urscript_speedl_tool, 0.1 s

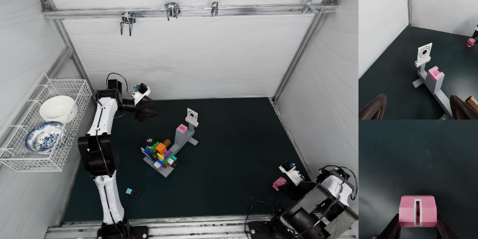R 458 816 307, -30 84 46, 83 -1 55, 44. L -124 625 594, 88 40 25, 29 -6 -95, 89. Camera 875, 0 77 64, 100 1 0

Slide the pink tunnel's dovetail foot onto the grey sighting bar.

speedl(in_tool([0.103, 0.028, -0.127, 0.03, -0.10, -0.04]), a=5) # right
rq_move(167) # right
speedl(in_tool([0.000, 0.000, 0.000, 0.00, 0.00, 0.00]), a=5) # left
rq_move(3) # left
